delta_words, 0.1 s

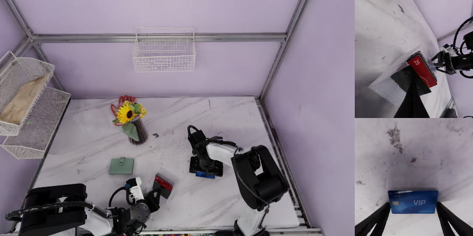R 124 866 392, 6 99 8, 98 -5 -17, 85. L -81 836 293, 46 42 78, 64 -76 3, 0. Camera 882, 0 78 63, 100 0 0

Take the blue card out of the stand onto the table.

R right 8 up 17 near 10 tipaway 2 ccw 15 tipleft 2 close 6 L left 2 down 10 near 3 tipnear 1 cw 1 tipleft 2
